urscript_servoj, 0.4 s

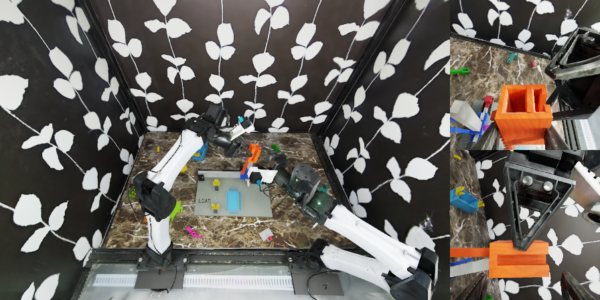R joints 44 57 46 4 9 -69, 285 -76 339, 83 55 -11, 28 -24 93, 70. L joints -30 109 119 -63 54 29, 316 -29 339, -10 -88 -47, -96 -5 29, 42. Camera -124 59 883, 63 0 -77, 1 -100 1
servoj([0.7686, 0.9875, 0.8054, 0.0654, 0.1608, -1.2004]) # right
rq_move(63) # right
servoj([-0.5163, 1.9106, 2.0706, -1.1074, 0.9422, 0.5129]) # left
rq_move(140) # left

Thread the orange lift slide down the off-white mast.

servoj([0.7899, 0.9264, 0.7815, 0.0106, 0.1947, -1.1956]) # right
rq_move(65) # right
rq_move(255) # left
